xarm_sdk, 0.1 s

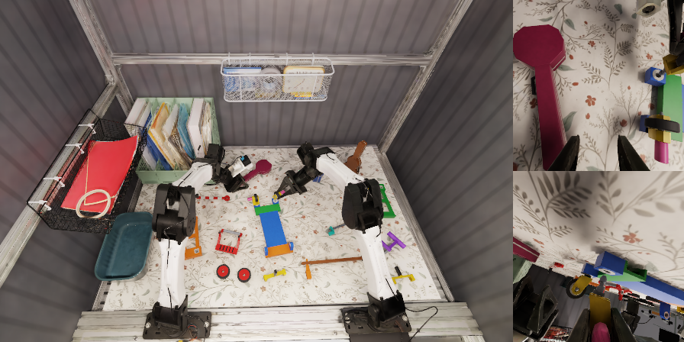R 439 -45 68, -18 71 -68, -81 -50 -30, 17. L 491 107 69, 21 -67 -72, -91 -40 10, 33. Camera -107 67 894, 63 -1 -78, -2 -100 0
right.set_servo_cartesian([438.6, -44.8, 67.8, -156.2, 41.6, -42.1])
right.set_gripper_position(165)
left.set_servo_cartesian([491.4, 106.7, 69.3, 171.8, -43.6, -60.8])
left.set_gripper_position(321)

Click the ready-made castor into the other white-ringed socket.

right.set_servo_cartesian([439.3, -44.9, 65.8, -156.2, 41.4, -42.2])
right.set_gripper_position(0)
left.set_servo_cartesian([491.5, 106.7, 69.4, 171.8, -43.6, -60.8])
left.set_gripper_position(317)
